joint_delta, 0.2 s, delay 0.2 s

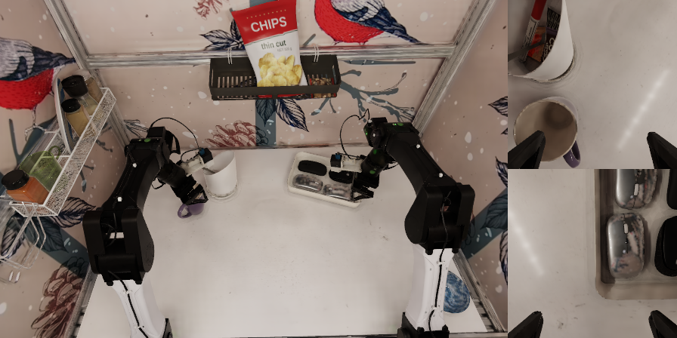R joints 4 125 118 -79 -10 -69, 438 -256 132, 6 19 -98, 94 -34 -1, 86. L joints 1 111 102 -70 27 55, 411 238 171, 18 -43 -89, -83 -54 10, 86. Camera -107 62 871, 65 0 -76, -2 -100 -2

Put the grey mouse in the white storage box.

done
